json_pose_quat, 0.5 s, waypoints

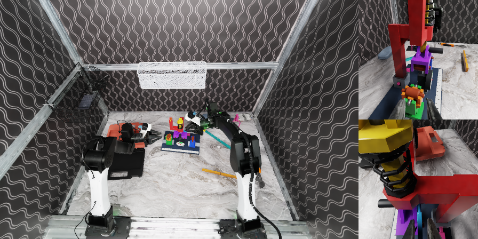R 468 -60 158, 6 88 -48, 100 -8 -1, 16. L 446 109 119, 18 -98 -6, -98 -18 1, 28. Camera -82 -44 870, 66 4 -75, 3 -100 -3
{"right": {"position": [0.468, -0.060, 0.158], "rotation": [0.351, -0.634, -0.580, -0.372], "gripper": 0.016}, "left": {"position": [0.446, 0.109, 0.119], "rotation": [0.440, 0.560, -0.463, 0.527], "gripper": 0.028}}

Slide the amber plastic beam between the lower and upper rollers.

{"right": {"position": [0.465, -0.099, 0.165], "rotation": [0.351, -0.633, -0.580, -0.373], "gripper": 0.015}, "left": {"rotation": [0.441, 0.561, -0.462, 0.526]}}
